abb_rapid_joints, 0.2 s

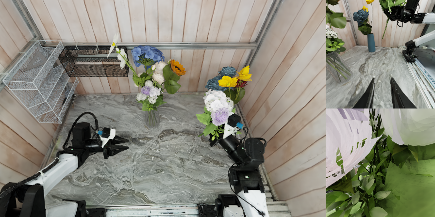R joints -2 34 34 8 -32 6, 262 -227 368, 86 50 12, 51 -86 -5, 13. L joints -7 73 34 7 75 31, 249 110 208, 10 -98 -14, -99 -11 1, 30. Camera -117 -42 901, 63 -2 -77, -3 -100 0
T_ROB_R: MoveAbsJ [-1.6,33.9,34.2,8.0,-32.2,6.4], vmax, fine, tool0;
T_ROB_R: g_MoveTo 13.2;
T_ROB_L: MoveAbsJ [-7.1,72.6,33.6,6.8,74.5,30.8], vmax, fine, tool0;
T_ROB_L: g_MoveTo 30.5;

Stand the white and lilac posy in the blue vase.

T_ROB_R: MoveAbsJ [-7.0,31.9,33.8,6.6,-26.8,10.1], vmax, fine, tool0;
T_ROB_R: g_MoveTo 0.0;
T_ROB_L: g_MoveTo 29.6;
